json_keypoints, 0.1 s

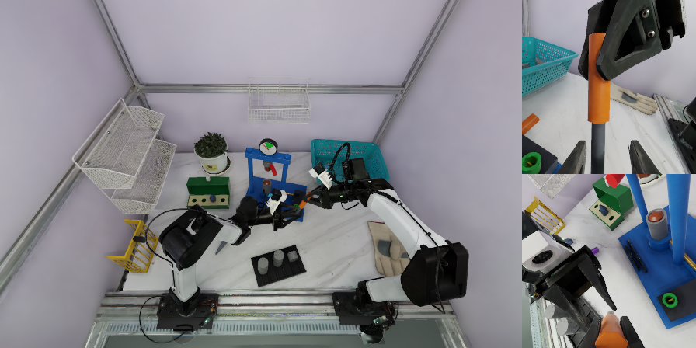R 301 -117 218, 19 81 -55, 74 -49 -47, 17. L 272 -74 165, 14 -99 -2, -95 -14 27, 35. Camera -117 57 869, 63 -1 -77, -1 -100 0
{"right": {"points": [278.0, -214.2, 284.4, 287.3, -107.4, 227.2, 314.9, -125.7, 209.8]}, "left": {"points": [255.4, 45.1, 168.1, 246.0, -77.6, 172.7, 298.8, -69.7, 157.7]}}

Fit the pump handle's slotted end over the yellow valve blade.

{"right": {"points": [284.6, -209.3, 294.3, 298.7, -112.2, 224.5, 315.5, -121.2, 218.2]}, "left": {"points": [252.3, 75.6, 181.8, 241.4, -46.9, 189.8, 295.5, -39.7, 176.7]}}
